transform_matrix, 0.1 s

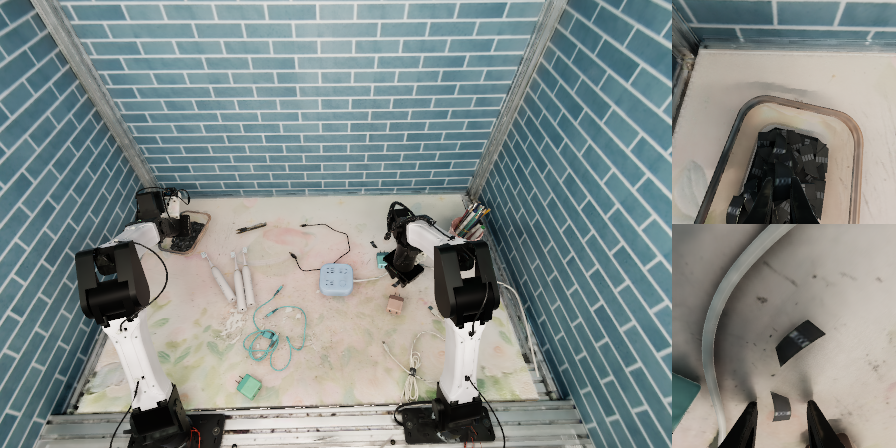R 373 -249 17, -1 0 -100, -79 -61 1, 36. L 568 421 65, 70 2 -72, 2 -100 0, 13. Camera -133 -47 881, 65 -2 -76, -3 -100 0
right matrix: 0.611 -0.791 -0.012 0.373 -0.791 -0.611 -0.001 -0.249 -0.007 0.010 -1.000 0.017; gripper: 0.036
left matrix: 0.716 0.024 0.698 0.568 0.016 -1.000 0.019 0.421 0.698 -0.003 -0.716 0.065; gripper: 0.013

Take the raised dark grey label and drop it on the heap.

left matrix: 0.718 0.023 0.695 0.567 0.015 -1.000 0.018 0.421 0.695 -0.003 -0.719 0.064; gripper: 0.000
